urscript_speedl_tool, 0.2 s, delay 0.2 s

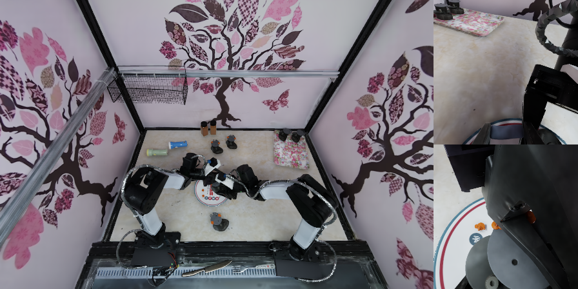R 25 836 393, -81 56 19, 23 0 97, 55. L 26 794 443, 93 35 14, 18 -8 -98, 29. Camera 903, 1 78 63, 100 -1 0

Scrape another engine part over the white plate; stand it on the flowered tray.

speedl(in_tool([0.002, -0.005, 0.002, 0.04, 0.04, 0.00]), a=5) # right
rq_move(216) # right
speedl(in_tool([0.008, 0.004, -0.010, 0.03, -0.05, 0.02]), a=5) # left
rq_move(255) # left
